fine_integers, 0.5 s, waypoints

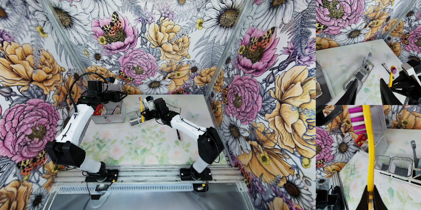R 335 46 245, 39 80 -45, 64 -59 -49, 8. L 410 167 352, 62 -65 -44, -53 -76 39, 41. Camera -149 -51 902, 65 -1 -76, -1 -100 0
33541,4635,24519,-20876,-5680,-8738,844,40995,16671,35199,22030,-4122,11279,4134

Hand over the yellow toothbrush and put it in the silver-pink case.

38112,9638,28045,-20030,-5385,-9964,0,42463,15254,34107,22022,-4120,11285,4200
